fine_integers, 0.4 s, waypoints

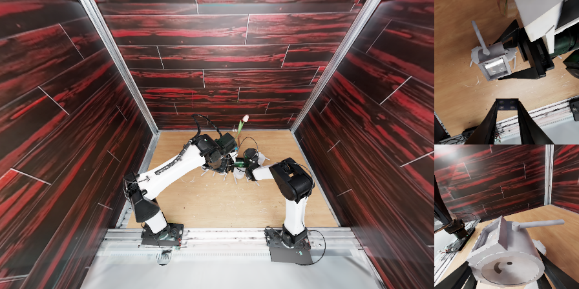R 329 46 160, 0 100 -1, 96 0 -27, 72. L 258 49 229, 29 -6 -96, -32 -95 -3, 32. Camera -58 26 795, 63 4 -78, 5 -100 -1
32867,4606,15984,-13319,-10120,-9999,7173,25832,4916,22872,30486,-5042,4666,3169

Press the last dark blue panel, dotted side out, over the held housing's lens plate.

32863,4620,15990,-13320,-10119,-10006,3082,29622,4755,23806,30849,-690,5665,2144
